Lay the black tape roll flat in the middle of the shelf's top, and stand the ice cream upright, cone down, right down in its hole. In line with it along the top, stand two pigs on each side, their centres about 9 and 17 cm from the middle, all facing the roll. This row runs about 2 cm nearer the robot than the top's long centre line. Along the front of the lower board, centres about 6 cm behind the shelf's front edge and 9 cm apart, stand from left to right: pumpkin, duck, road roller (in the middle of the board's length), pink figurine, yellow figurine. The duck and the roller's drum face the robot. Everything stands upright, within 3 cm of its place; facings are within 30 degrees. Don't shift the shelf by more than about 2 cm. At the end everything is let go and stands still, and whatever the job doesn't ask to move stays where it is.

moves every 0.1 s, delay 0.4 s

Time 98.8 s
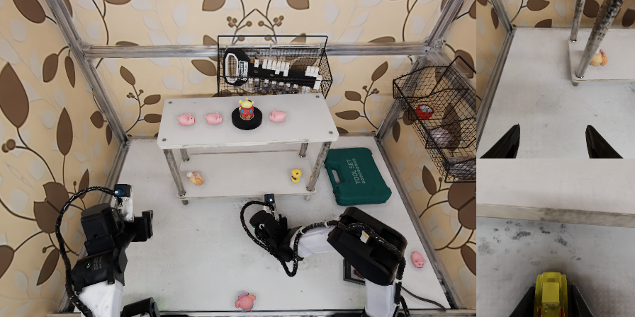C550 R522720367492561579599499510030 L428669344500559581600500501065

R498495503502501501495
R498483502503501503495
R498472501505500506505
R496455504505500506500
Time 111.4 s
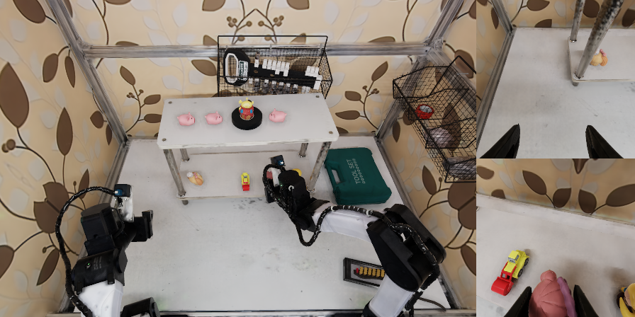C550 R524689391471543586595502531040 L428669344500559581600500501065

R504500507
R503498507
R503498507
R503498507
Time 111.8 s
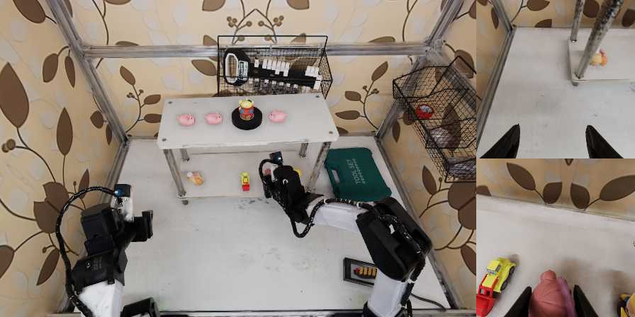C550 R524693394475546585596501527040 L428669344500559581600500501065

R502498506
R501499504
hold
hold
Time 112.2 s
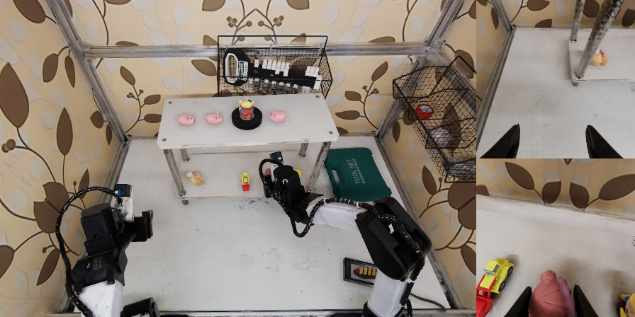C550 R525693394476546586596501526040 L428669344500559581600500501065

hold
hold
R501505500499500499500
R502511500497500498500
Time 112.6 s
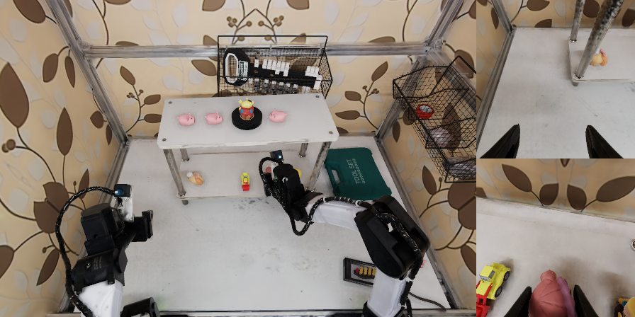C550 R525693395477545586597501525040 L428669344500559581600500501065

R502513500497500498500
R501513500497500498500
R500507499498499499522
R499503499499499499522
R500502499499499499514
R499503498
R500503498
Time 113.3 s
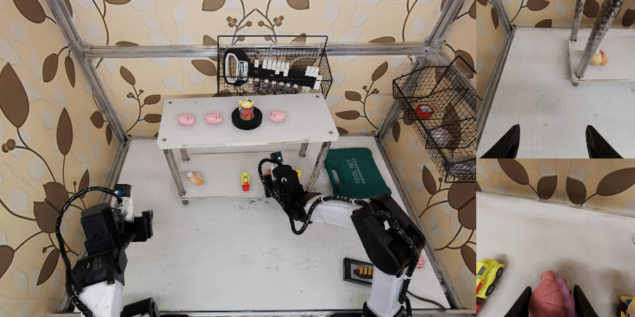C550 R526696396479548585597500525044 L428669344500559581600500501065

R500504498
R499488498502499501500
R499473499505499503500
R499460499508499505500
R499449499510499507500
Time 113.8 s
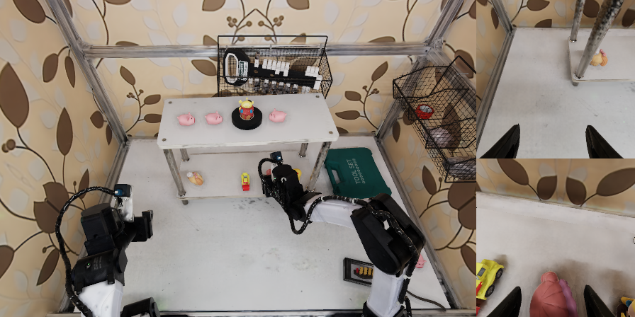C550 R526696396479548585597500525061 L428669344500559581600500501065

R504456489510498505500
R509471479509497503500
R520494461507495499500
R526511447506494496500
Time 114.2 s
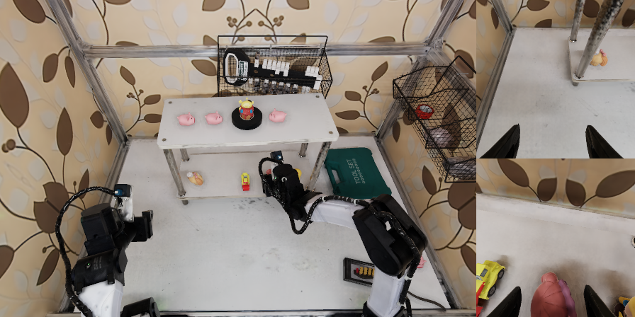C550 R526692396478545586597501525061 L428669344500559581600500501065

R530521440504492494500
R530522439504491494500
R530527438500487493495
R531534436496485491495
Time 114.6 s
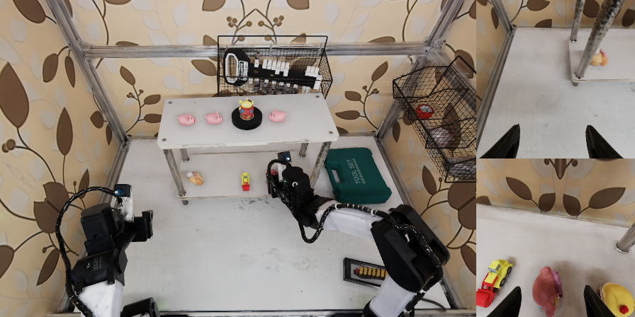C550 R531688388477541588597500526061 L428669344500559581600500501065

R538534439491483491500
R544534441486481492500
R547519459487485495500
R544508472487486498500
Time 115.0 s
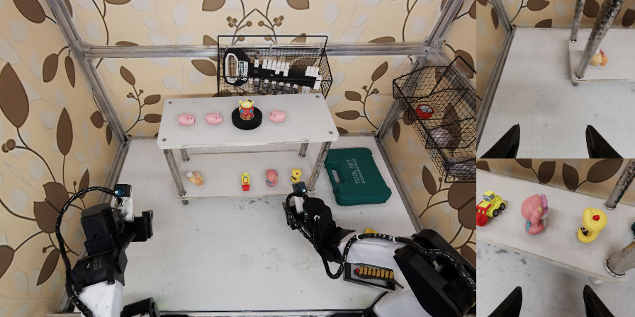C550 R546703365474548584594491534057 L428669344500559581600500501065

R539501481489488500500
R536496485491488502500
R533490485495489504500
R533488484498489505500
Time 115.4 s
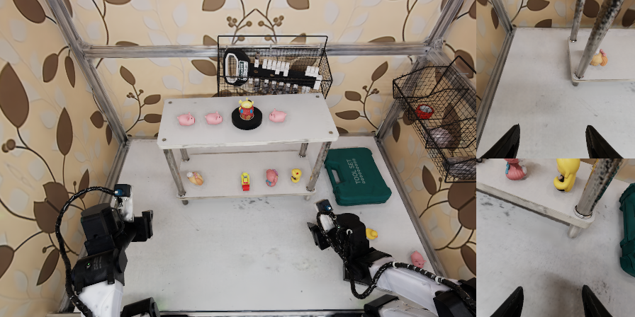C550 R564706356473556579592489539057 L428669344500559581600500501065

R533490479499490506500
R532491477501491506500
R529494477501492506500
R526497478502493506500
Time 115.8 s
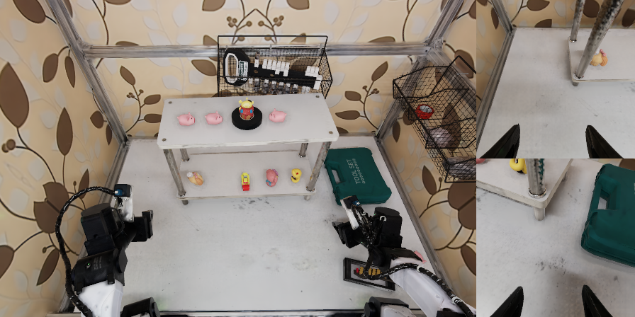C550 R583704355475562575593492537057 L428669344500559581600500501065

R525498484503495504500
R526498491505498503500
R510503496504496503500
R496509498502495505500
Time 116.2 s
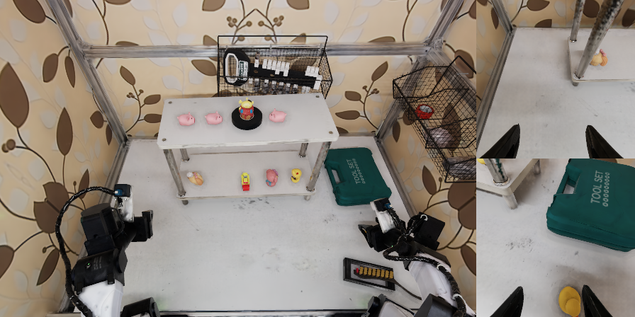C550 R602702350477562575594496533057 L428669344500559581600500501065

R487506499502494504500
R487501500503495503500
R488499499503495503500
R488499499503496503500
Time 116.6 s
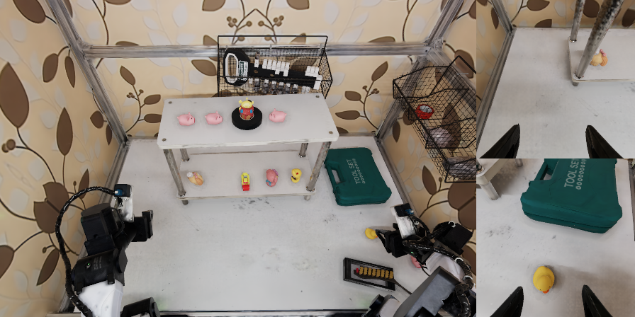C550 R613705346478562575596499529057 L428669344500559581600500501065

R487499499503496503500
R487499499503496503500
R489500498502497503500
R491499498502497502500
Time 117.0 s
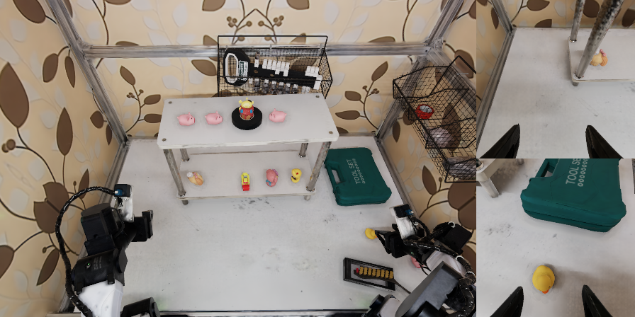C550 R613705347477562575595499530057 L428669344500559581600500501065

R495499499
R496500499
R498501499
hold
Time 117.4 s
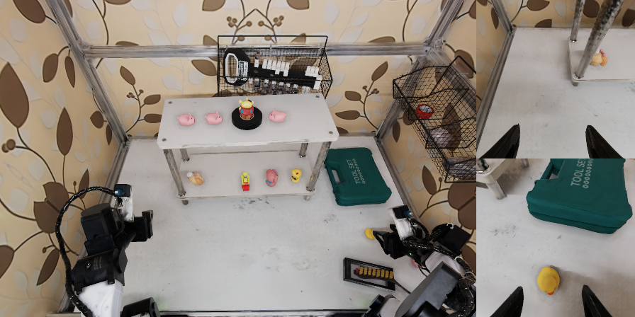C550 R611705346474560576595500532057 L428669344500559581600500501065

hold
hold
R506506510503502496500
R513511521507503492500
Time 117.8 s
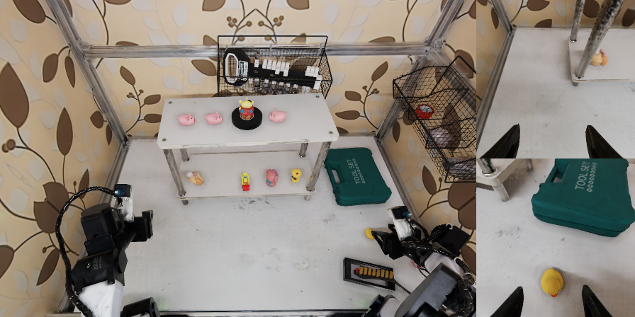C550 R610705346473559576594500533057 L428669344500559581600500501065

R508525521505503494500
R505534518501503497500
R502534510498503500500
R501531506496503501500
R505517505498504499495
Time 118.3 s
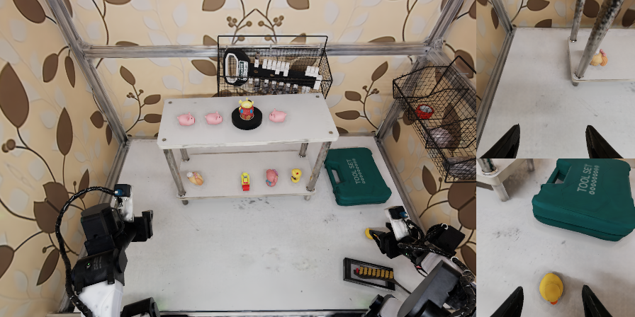C550 R609708349473557577594497535057 L428669344500559581600500501065

R507506504499504498495
R509500504500504497494
R508500503500503498494
R508500502500503498494
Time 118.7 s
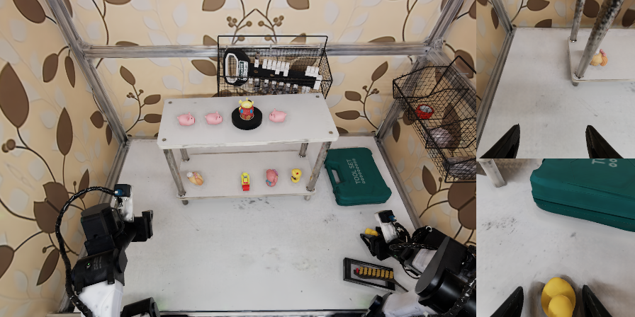C550 R606720350469559575593503536055 L428669344500559581600500501065

R508500502500503498494
R508500502500503498494
R508501502500503498494
R507501502499503498494
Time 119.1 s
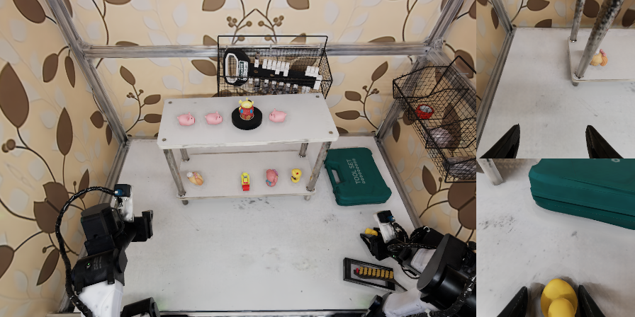C550 R606719350470559575593502536047 L428669344500559581600500501065

R505501501499502499494
R503501501499502499494
R502500501500501500494
R501500501500500500494
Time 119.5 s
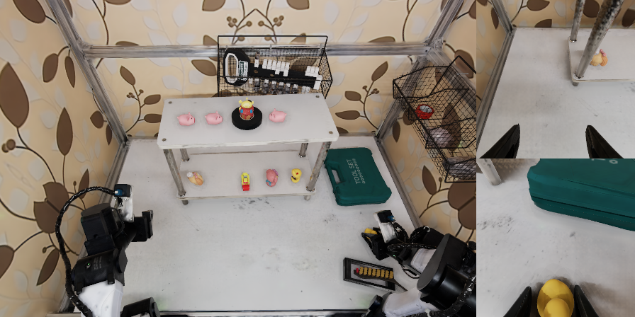C550 R607719351471559576594501535039 L428669344500559581600500501065

R501500500500500500494
R500500500500500500494
R500500500500500500494
R500500500500500500494
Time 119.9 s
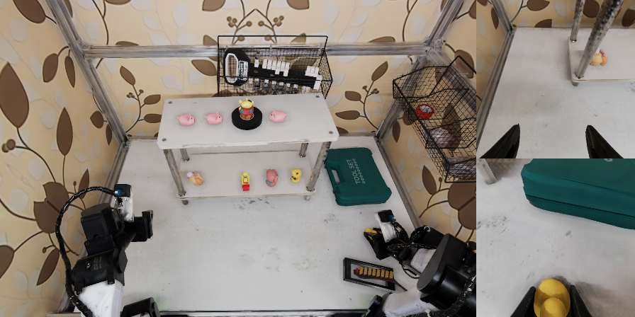C550 R607720351473559576594500534031 L428669344500559581600500501065

R500500500500500500495
R500500500500500500495
R500490500504500497507
R500479501508500493500
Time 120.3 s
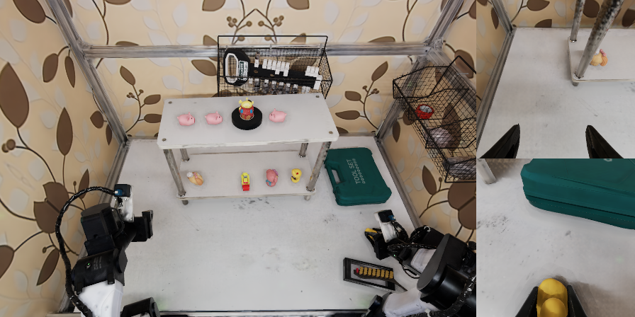C550 R608720351473560576594500533025 L428669344500559581600500501065

R500465501513500489500
R499458500515500486500
R493474502507502492500
R487494504498505499500
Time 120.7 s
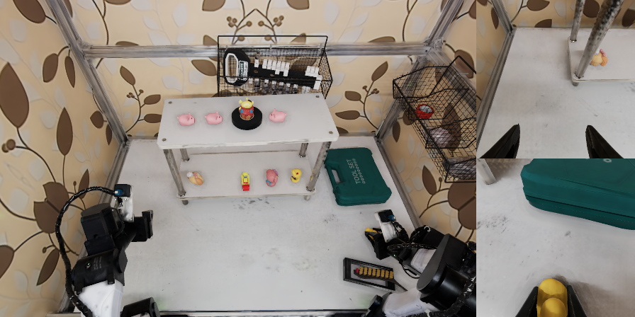C550 R608718351474559577594499533025 L428669344500559581600500501065

R471504510491506503500
R462502514490508502500
R455492519493507499500
R455488520495507499500
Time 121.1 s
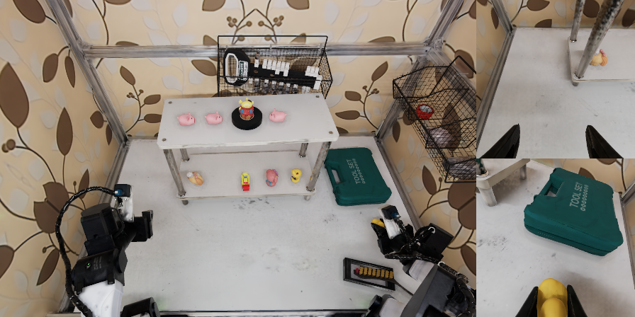C550 R608705353482549585593480531025 L428669344500559581600500501065

R453486522495508499500
R450481526497508499500
R443479526498507500500
R440481523498507500500
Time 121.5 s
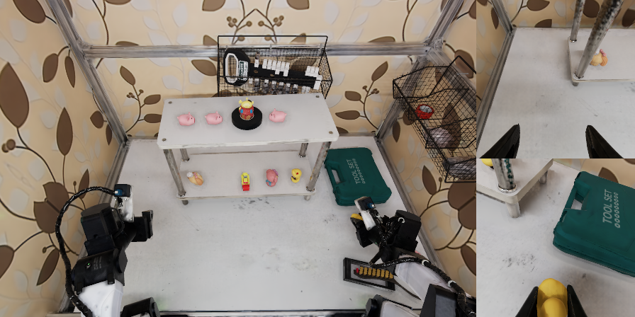C550 R588705358478557579591484538025 L428669344500559581600500501065

R436481520499507501500
R435480518500508501500
R434480516501509502500
R433480514502510503500
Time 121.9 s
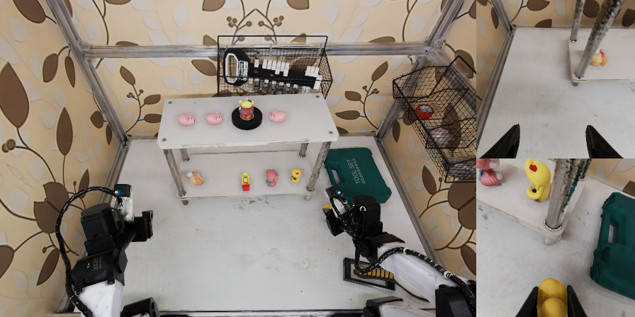C550 R567700364475559576589484542025 L428669344500559581600500501065

R433482513503511503500
R433483513503513503500
R433487515502514504500
R434490517502516505500
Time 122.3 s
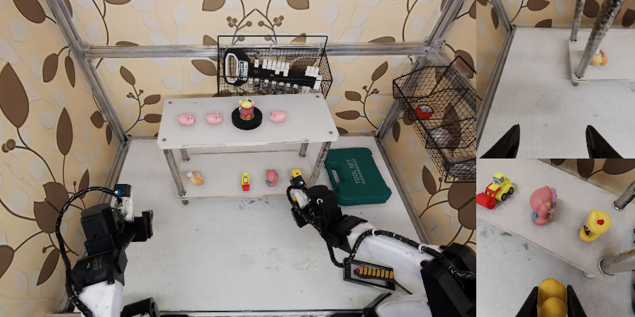C550 R537694369472560575589486544025 L428669344500559581600500501065

R440496523501517505500
R446501528500518506500
R457506534499519506500
R465508537498519506500
